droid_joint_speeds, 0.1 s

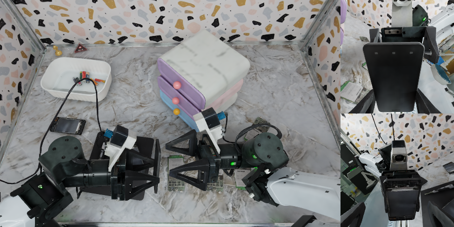R joints 37 85 20 76 -57 46, 162 -1 228, -10 99 10, 81 14 -57, 88. L joints -36 51 16 19 48 -23, 142 48 192, 10 -98 -18, -82 -18 55, 56. Camera 7 -5 697, 50 3 -87, 3 -100 -2

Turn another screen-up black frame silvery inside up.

[0.20, 0.08, 0.17, -0.15, 0.13, -0.08, 0.00, -0.01, -0.01, -0.01, 0.02, -0.02, -0.01, 0.83]
